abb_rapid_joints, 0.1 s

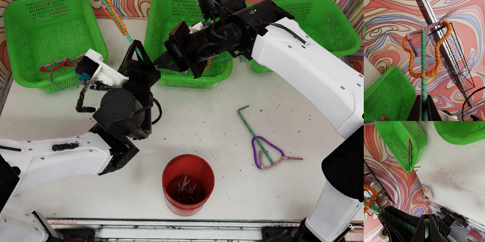R joints 33 110 105 -46 -36 73, 359 45 238, 11 78 -62, -40 -54 -74, 5. L joints -46 94 41 67 -47 -50, 377 96 265, 99 5 16, -12 -49 87, 7. Camera -16 15 690, 45 -3 -89, -1 -100 3
T_ROB_R: MoveAbsJ [33.2,110.1,104.6,-45.6,-36.4,73.1], vmax, fine, tool0;
T_ROB_R: g_MoveTo 4.8;
T_ROB_L: MoveAbsJ [-45.9,93.7,40.7,67.4,-47.2,-50.3], vmax, fine, tool0;
T_ROB_L: g_MoveTo 6.9;

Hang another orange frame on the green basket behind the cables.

T_ROB_R: MoveAbsJ [33.2,110.1,104.6,-45.6,-36.3,73.1], vmax, fine, tool0;
T_ROB_R: g_MoveTo 4.9;
T_ROB_L: MoveAbsJ [-45.8,93.7,40.7,67.3,-47.0,-50.5], vmax, fine, tool0;
T_ROB_L: g_MoveTo 4.6;
